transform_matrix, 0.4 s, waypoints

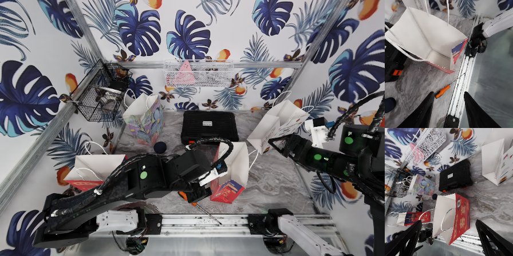R 185 -232 398, 70 40 -59, -5 -80 -59, 94. L 97 11 302, 18 -57 -80, -95 -30 1, 54. Camera -55 58 798, 63 0 -78, 0 -100 0
right matrix: 0.714 -0.047 0.699 0.185 -0.443 -0.803 0.399 -0.232 0.543 -0.594 -0.594 0.398; gripper: 0.094
left matrix: 0.247 -0.953 0.177 0.097 -0.762 -0.304 -0.571 0.011 0.598 0.006 -0.801 0.302; gripper: 0.054

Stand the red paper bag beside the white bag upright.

right matrix: 0.714 -0.046 0.699 0.185 -0.443 -0.803 0.399 -0.232 0.543 -0.594 -0.594 0.398
left matrix: -0.097 -0.993 -0.073 0.092 -0.823 0.122 -0.555 -0.087 0.560 0.006 -0.828 0.305; gripper: 0.060
